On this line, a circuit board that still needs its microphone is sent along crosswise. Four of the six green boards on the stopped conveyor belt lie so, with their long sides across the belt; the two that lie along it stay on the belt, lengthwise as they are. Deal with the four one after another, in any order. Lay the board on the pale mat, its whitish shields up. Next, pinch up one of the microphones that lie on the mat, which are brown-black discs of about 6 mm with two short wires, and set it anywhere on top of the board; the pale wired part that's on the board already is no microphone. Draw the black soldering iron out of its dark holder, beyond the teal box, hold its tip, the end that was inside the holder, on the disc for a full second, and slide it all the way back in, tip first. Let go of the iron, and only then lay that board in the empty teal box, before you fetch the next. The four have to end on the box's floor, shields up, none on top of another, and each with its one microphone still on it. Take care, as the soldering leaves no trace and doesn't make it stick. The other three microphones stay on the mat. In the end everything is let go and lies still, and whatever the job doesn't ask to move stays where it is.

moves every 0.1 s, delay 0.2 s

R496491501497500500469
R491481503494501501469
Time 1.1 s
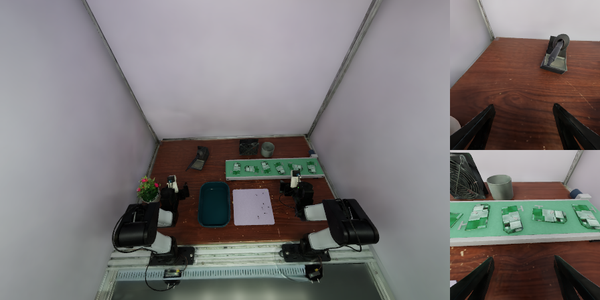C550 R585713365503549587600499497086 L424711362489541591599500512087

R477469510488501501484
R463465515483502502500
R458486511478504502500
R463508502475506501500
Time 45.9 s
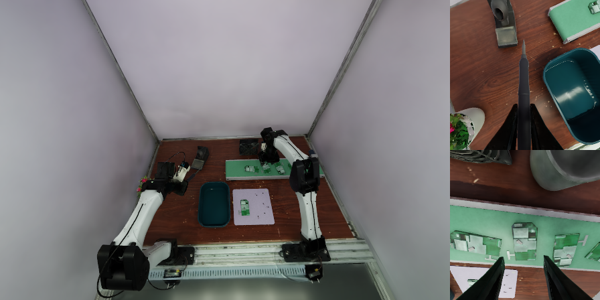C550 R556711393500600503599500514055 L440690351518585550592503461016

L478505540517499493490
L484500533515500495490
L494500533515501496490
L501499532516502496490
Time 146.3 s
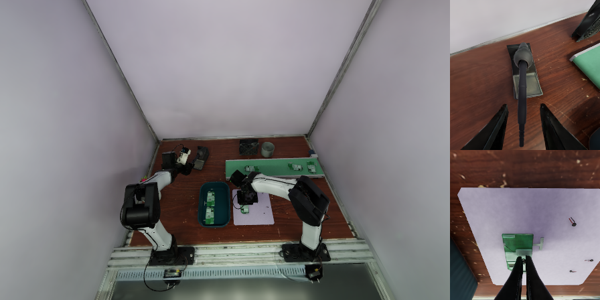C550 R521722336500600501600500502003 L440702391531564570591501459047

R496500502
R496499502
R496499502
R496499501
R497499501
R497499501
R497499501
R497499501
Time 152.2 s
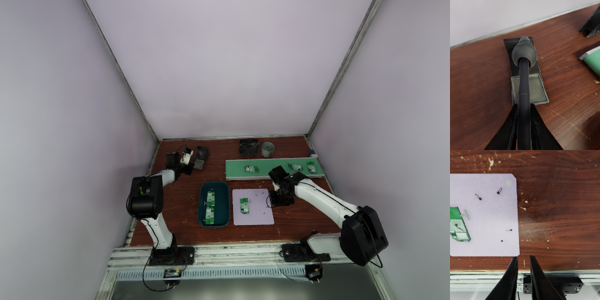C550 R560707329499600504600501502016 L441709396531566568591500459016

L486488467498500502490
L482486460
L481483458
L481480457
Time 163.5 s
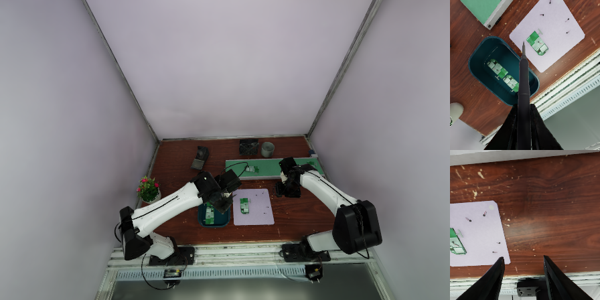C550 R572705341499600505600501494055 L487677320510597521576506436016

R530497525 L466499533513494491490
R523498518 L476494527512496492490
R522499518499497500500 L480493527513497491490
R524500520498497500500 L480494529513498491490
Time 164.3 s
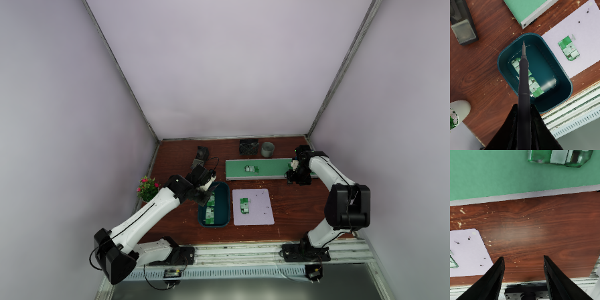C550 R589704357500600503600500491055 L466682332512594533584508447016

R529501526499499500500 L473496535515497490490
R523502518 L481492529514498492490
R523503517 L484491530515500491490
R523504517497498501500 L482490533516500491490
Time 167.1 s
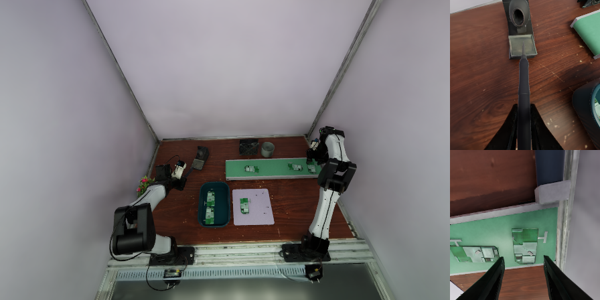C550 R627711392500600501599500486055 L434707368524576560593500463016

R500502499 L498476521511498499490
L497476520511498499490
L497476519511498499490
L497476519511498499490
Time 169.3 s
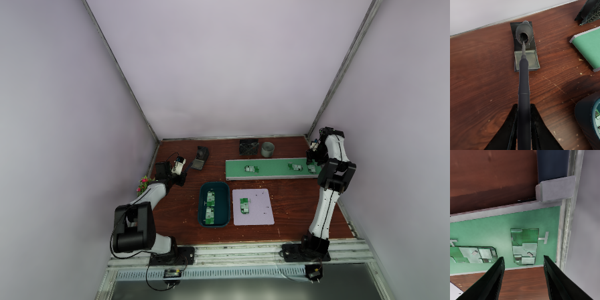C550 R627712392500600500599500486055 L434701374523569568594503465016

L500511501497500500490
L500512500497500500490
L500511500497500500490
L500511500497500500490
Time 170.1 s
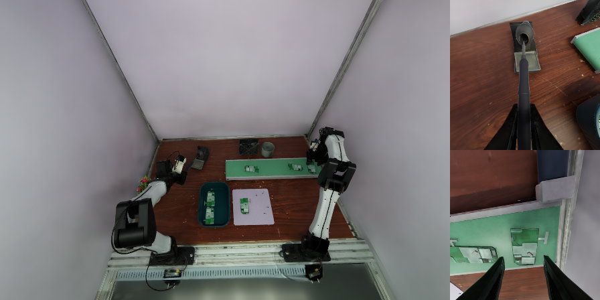C550 R627712392500600500599500486055 L435703376524571566593502464016

L507503524500503500490
L508505524
L508506524499503500490
L508505523
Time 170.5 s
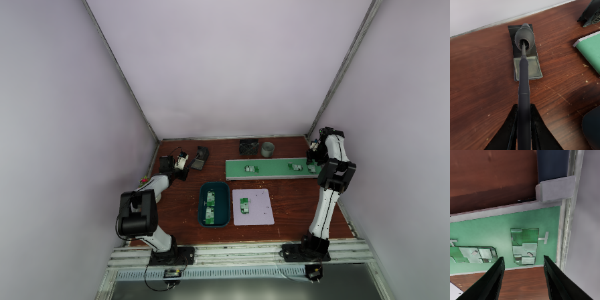C550 R627712392500600500599500486055 L437704384526571565592501462016

L505503515
L505504511500502500490
L504504509
L504505511
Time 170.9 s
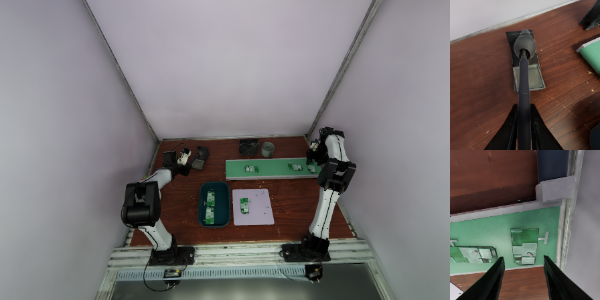C550 R627712392500600500599500486055 L438705390527571564592501460016

L505504510
L504503509
L504503509500501500490
L502502507
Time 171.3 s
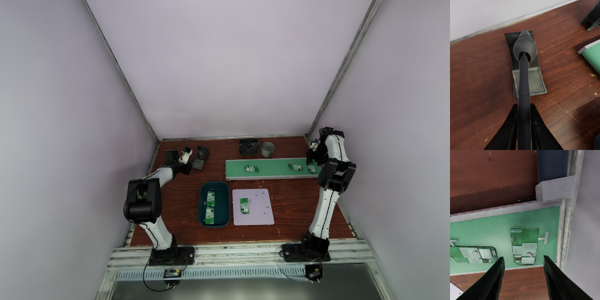C550 R627712392499600500599500486055 L440707393528572564591501459016

L502502507
L503503507
L503503505
L501503503
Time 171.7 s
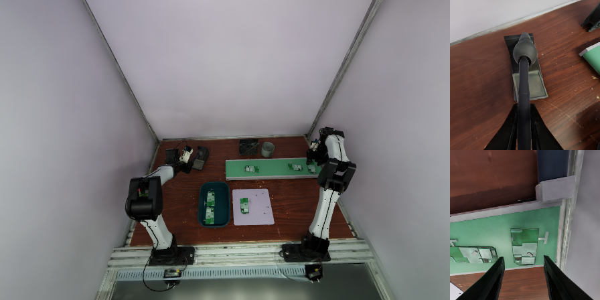C550 R627712392499600500599500486055 L440707395529571564591501458016

L500502501
L499502501
L499502501
L499502501
L499502500
hold
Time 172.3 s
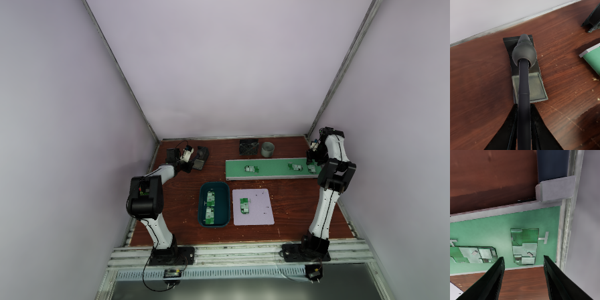C550 R627712392499600500599500486055 L441707396529572564591501458016

hold
hold
L500501500500501500534
L500501500500501500534
L500501500500501500527
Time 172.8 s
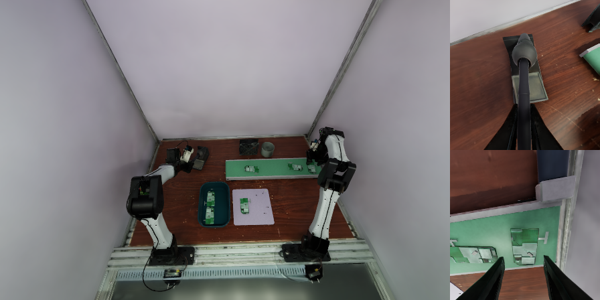C550 R627712392499600500599500486055 L441707396529572564591501458023

L501505497
L501507495
L501507495
L500507495
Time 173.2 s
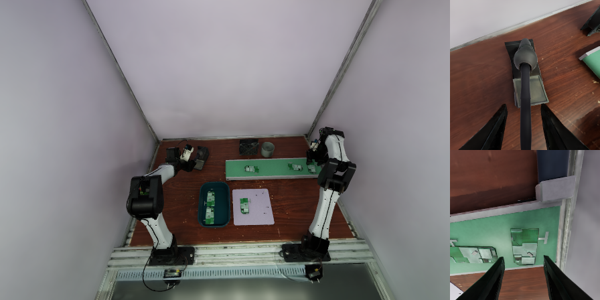C550 R627712392499600500599500486055 L441706397529570565591502457050

L497497490
L495487485
L499471472496499501500
L502454462497498501500
L514457460496496501500
L525474462494494502500
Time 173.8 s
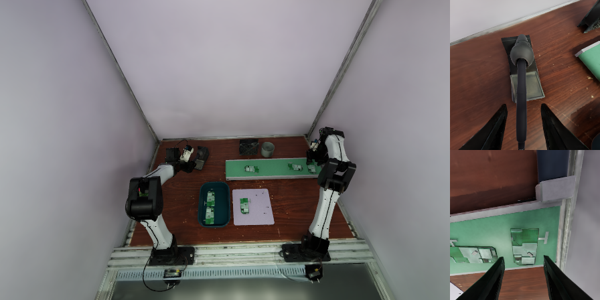C550 R627712392499600500599500486055 L441701392530572563590500457050

L533497463489493502500
L532511463486491502500
L527508465487489502500
L525501468490488502500
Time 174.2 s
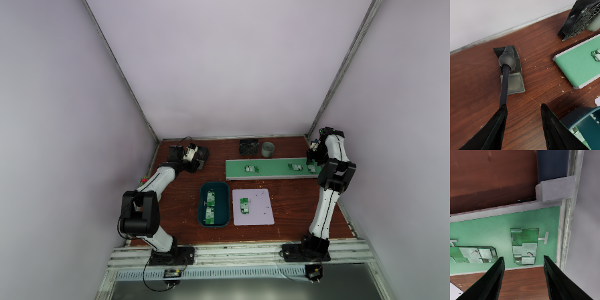C550 R627712392499600500599500486055 L454694383530575559590499457050

L526497469491488503500
L525498470492487503500
L525498471492487503500
L524495473493487503500
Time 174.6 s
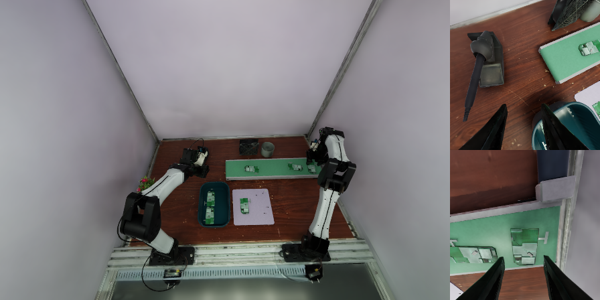C550 R627712392499600500599500486055 L467696374526581552592496461050

L524491475494487503500
L525490477494487502500
L525492477494486503500
L524498477493486504500
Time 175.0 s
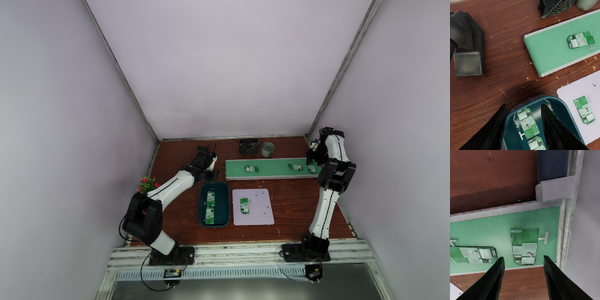C550 R627712392499600500599500486055 L480695366523585547594494466050

L524502476492486505500
L523504476491487505500
L523502476492487505500
L523501476492487505500
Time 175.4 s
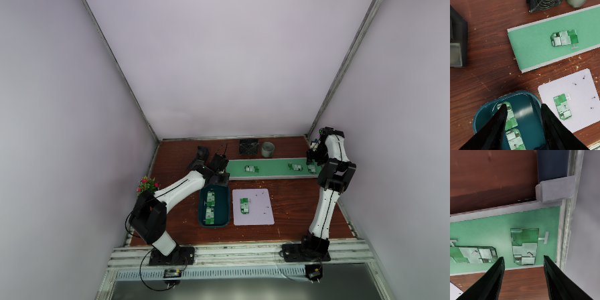C550 R627712392499600500599500486055 L493695358519589542596493472050

L523502476492487505500
L522503475492487505500
L521504475492487506500
L519510475492487506500
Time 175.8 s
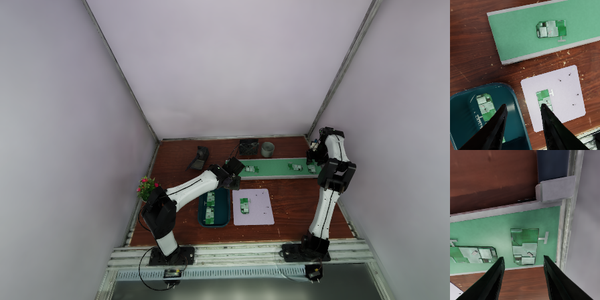C550 R627712392499600500599500486055 L506695351517592535597491478050

L517516475492487507500
L514521475492487507500
L509528477492488507500
L504531480493489506500
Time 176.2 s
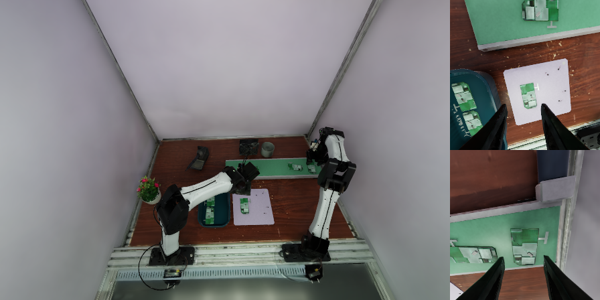C550 R627712392499600500599500486055 L517699343512595528599491486050

L500530484493490505500
L499526487494491504500
L498523489496493504500
L496521490497494504500
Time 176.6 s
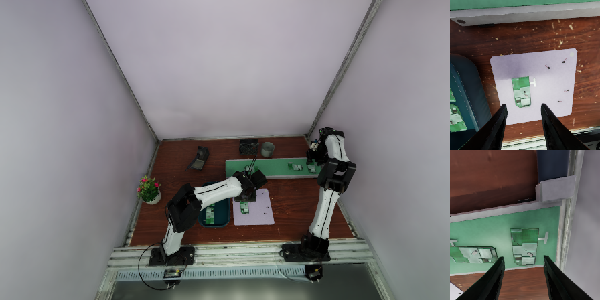C550 R627712392499600500599500486055 L520708338508597521600493494050

L494519491497495504500
L493518493497496504500
L492517494498496504500
L492516494498497504500
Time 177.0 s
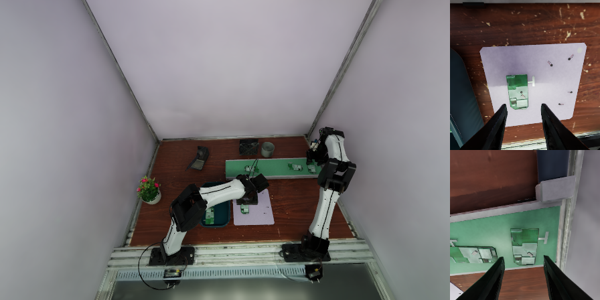C550 R627712392499600500599500486055 L522712336507598518600493498050

L491515494498497505500
L492515493498497505500
L492514494498497505500
L491511494499498505500
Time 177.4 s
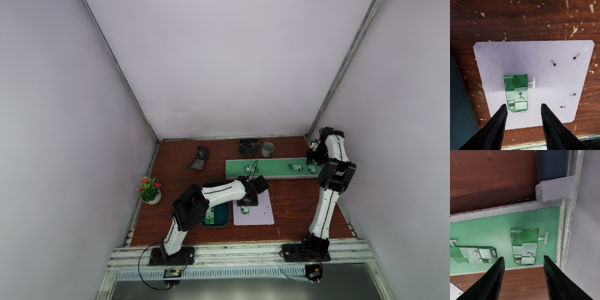C550 R627712392499600500599500486055 L522715335507598517600493500050

L490509495499498505500
L489507496499498505500
L489507496499498505500
L489507497500498505500
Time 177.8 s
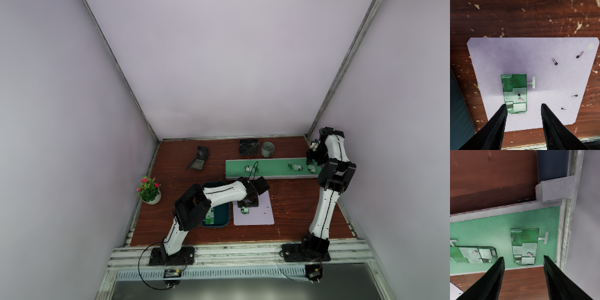C550 R627712392499600500599500486055 L523717334507598516600492500050

L489507497500498505500
L490506497500499505500
L492503499500499504500
L493502500501500503500
L495501501
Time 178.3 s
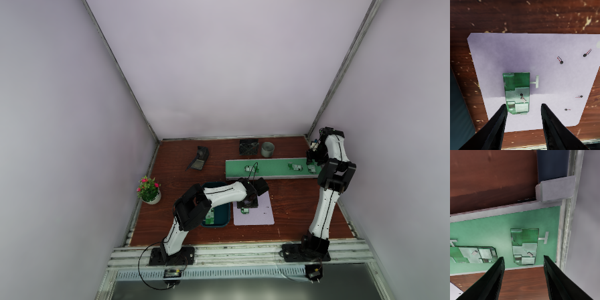C550 R627712392500600500599500486055 L522718333506599516600494501050

L496500501
L499498501
L500498501
L501498500
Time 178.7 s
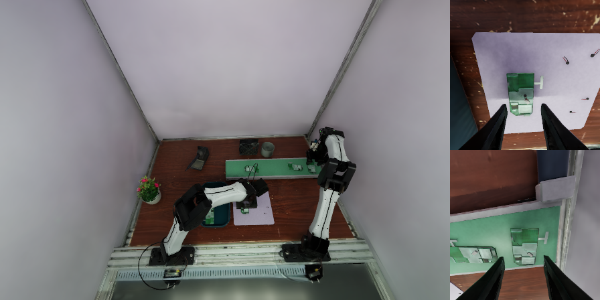C550 R627712392500600500599500486055 L520719333503599516600496502050

L501498500
L501498500
L501498500
L501498500
L501498500
L501498500
hold
L500503499499500501506
L499507499499500502506
L499508499
L499511499498500503500
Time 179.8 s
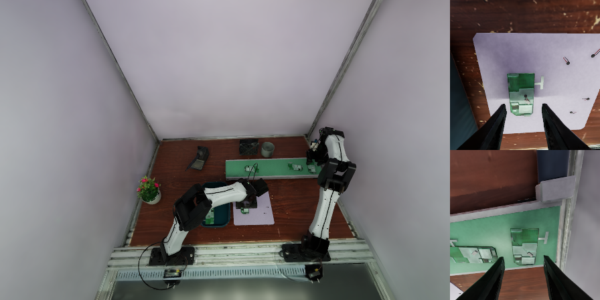C550 R627712392500600500599500486055 L520719333503599516600497502055

L498514498498500504500
L498514498498500504500
L499512499498500503500
L500510499
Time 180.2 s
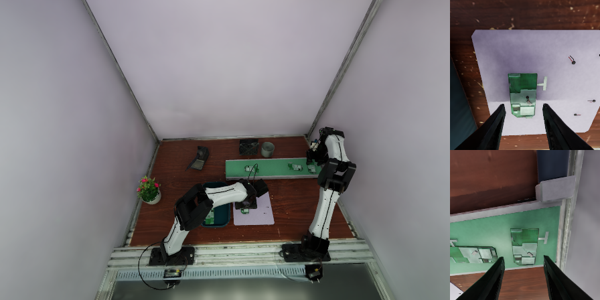C550 R627712392500600500599500486055 L519721333500599515600499502055

L500509500
L500509500499500502500
L500508500
L500508500
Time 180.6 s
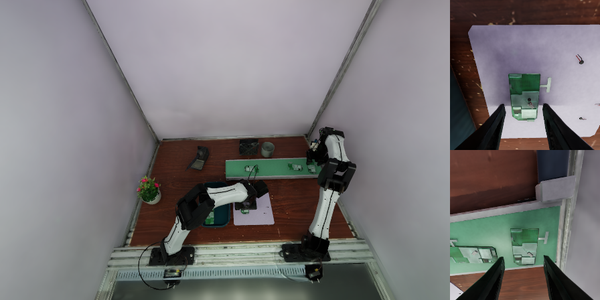C550 R627712392500600500599500486055 L519722333500599514600500502055

L501506500
L501505500
L501504501
L502502501
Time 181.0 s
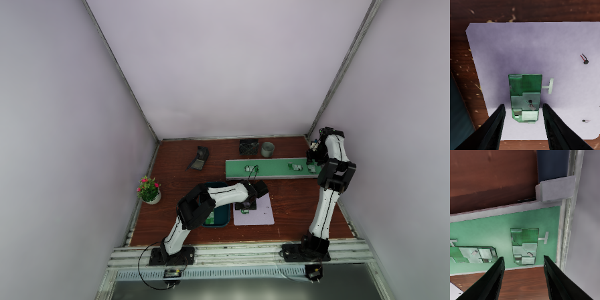C550 R627712392500600500599500486055 L519724332498599513600502502055

L502500501
hold
hold
hold
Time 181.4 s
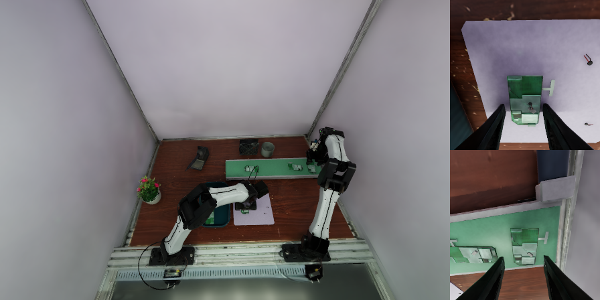C550 R627712392500600500599500486055 L519724333498599513600502502055

L501500500500500500495
L501500500500500500495
L500500500500500500495
L499500500500500500495
L499500500500500500495
L499500500500500500495
